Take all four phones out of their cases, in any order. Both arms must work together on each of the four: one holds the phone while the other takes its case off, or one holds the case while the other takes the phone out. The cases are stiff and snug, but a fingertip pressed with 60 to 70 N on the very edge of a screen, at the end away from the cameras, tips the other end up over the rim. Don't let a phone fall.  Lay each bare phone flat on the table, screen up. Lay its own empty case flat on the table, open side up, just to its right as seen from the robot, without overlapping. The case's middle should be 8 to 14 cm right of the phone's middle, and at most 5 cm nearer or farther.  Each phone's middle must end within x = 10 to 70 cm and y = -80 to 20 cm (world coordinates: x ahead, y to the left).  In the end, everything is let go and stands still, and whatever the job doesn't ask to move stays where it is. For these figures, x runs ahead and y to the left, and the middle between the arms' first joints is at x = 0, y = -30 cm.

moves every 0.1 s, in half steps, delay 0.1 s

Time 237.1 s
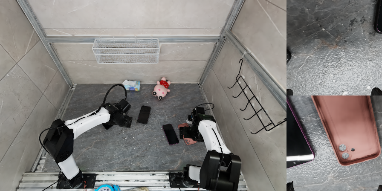C550 R571700334497600507599504486090 L471698359507596526599497483091

R504474500504508495500 L582496549516504500500
R504474502504504495500 L582496549516504500500
R505474504504504495500 L576494546516502500500
R503476505505502497500 L553494536513502499500
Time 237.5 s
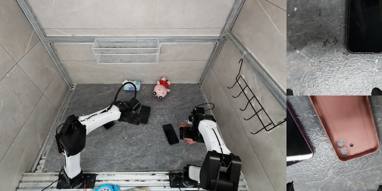C550 R571698333498600506599503484090 L484699365508595531598498479091

R502486503 L543494530512500500500
R500494500 L537494527510500501500
L539494528510500501500
L533500520508500502500
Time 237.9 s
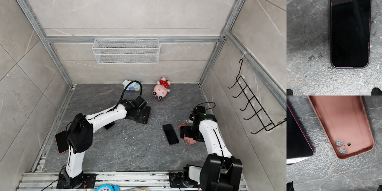C550 R571696333499600508599502483090 L492698370510593534597498477091

L524502514506500503500
L517500513506500503500
L515498514506500503500
L517498513
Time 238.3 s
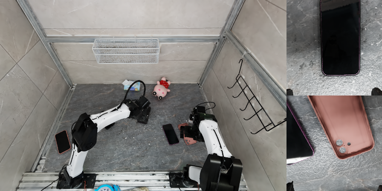C550 R571696333499600508599502483090 L495699371510593536597498476091

L517498513
L516500512
L509500507
L505500504
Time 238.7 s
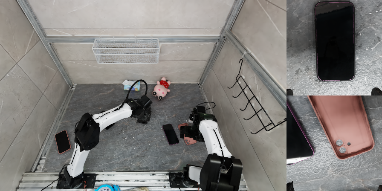C550 R571696333499600508599502483090 L498699373511592537597499476091

hold
L502498503
L500500504
L500500504
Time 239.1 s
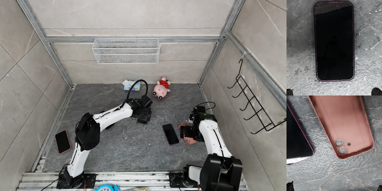C550 R571696333499600508599502483090 L498699373510593537597499475091

hold
hold
hold
hold
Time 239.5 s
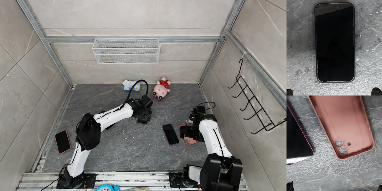C550 R571696333499600508599502483090 L498699373509592538597500476091

hold
L508522518
L515544538
L518556550503500501500
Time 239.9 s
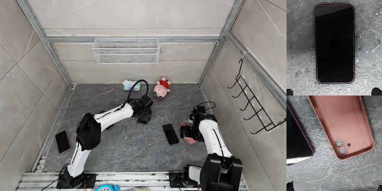C550 R571696334499600508599502483090 L499700374509592538597500476091

L517560548
L511546547
L509530548505502497500
L509518543507502496500
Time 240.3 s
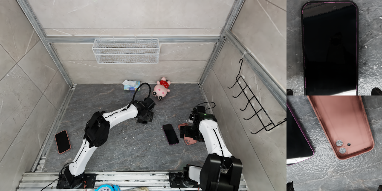C550 R571696334499600508599502483090 L502711378507593536597502477091

L507516535507502496500
L504516527
L503516526
L501516525
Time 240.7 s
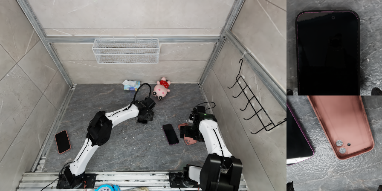C550 R571696334499600508599502483090 L503715382507592538597502477091

L501514525
L501512525
L501512525
L499506522
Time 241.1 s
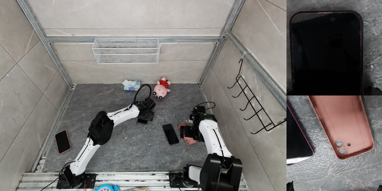C550 R571696334499600508599502483090 L503717383507592538597502477091

L497504518
L497504515
L496504514
L496504514
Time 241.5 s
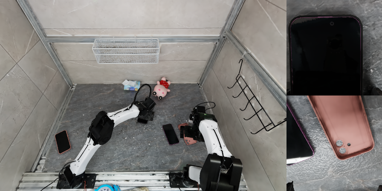C550 R571696334499600508599502483090 L504717384508592539597501477091

L495504512
L497504506
L498504501
L501504497
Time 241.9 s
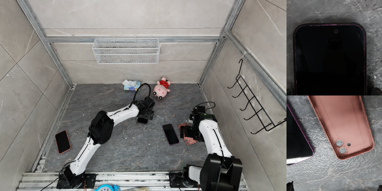C550 R571696334499600508599502483090 L503717386509591540597501476091

L501504495
L500504496
L500504496
L500504496
L500504496
L500504496
L500504496
L500504496
L500504496
L500504496
L500504496
L498504497
